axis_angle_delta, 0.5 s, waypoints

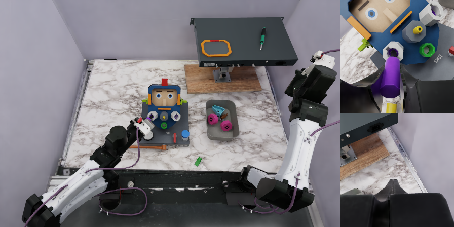R 303 -442 358, 83 -41 -37, -44 -90 0, 0. L 237 142 177, 78 -60 -18, -62 -69 -39, 22. Camera -164 42 956, 49 -1 -87, -1 -100 1

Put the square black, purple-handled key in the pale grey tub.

right position: 0.0 0.0 0.0; rotation: 0.37 0.93 0.05 0.1
left position: 0.2 -0.3 1.6; rotation: 0.67 0.74 0.00 13.2; gripper: 0.9
